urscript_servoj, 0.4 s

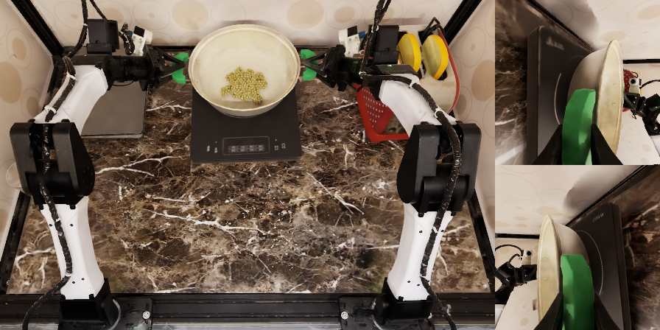R joints 3 129 102 -15 -47 44, 573 -166 146, 49 75 -45, -5 -49 -87, 27. L joints -2 135 114 -29 53 -37, 570 171 141, 38 -79 -48, 6 -49 87, 26. Camera -6 -8 847, 40 0 -92, 0 -100 -1
servoj([0.0471, 2.2500, 1.7875, -0.2560, -0.8232, 0.7763]) # right
rq_move(180) # right
servoj([-0.0430, 2.3563, 1.9879, -0.5070, 0.9206, -0.6388]) # left
rq_move(183) # left

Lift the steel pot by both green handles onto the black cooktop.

servoj([0.0457, 2.2703, 1.8409, -0.2712, -0.8429, 0.7691]) # right
rq_move(196) # right
servoj([-0.0334, 2.3620, 2.0274, -0.4884, 0.9474, -0.6521]) # left
rq_move(200) # left
